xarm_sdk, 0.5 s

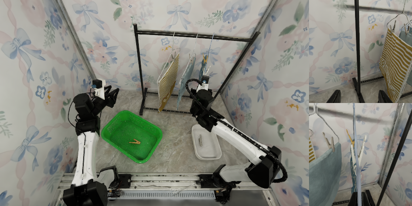R 396 -196 416, 92 -39 1, -39 -91 11, 3. L 361 286 413, 90 -43 -1, -43 -90 1, 43. Camera -119 76 893, 63 -1 -78, 0 -100 1
right.set_servo_cartesian([395.9, -195.6, 415.5, 82.6, -83.6, 74.3])
right.set_gripper_position(30)
left.set_servo_cartesian([361.2, 285.8, 413.4, 119.8, -89.2, 34.7])
left.set_gripper_position(397)

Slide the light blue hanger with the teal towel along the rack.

right.set_servo_cartesian([400.3, -182.6, 411.3, 77.4, -84.3, 73.7])
right.set_gripper_position(0)
left.set_servo_cartesian([361.2, 285.9, 413.3, 121.6, -89.1, 32.9])
left.set_gripper_position(403)
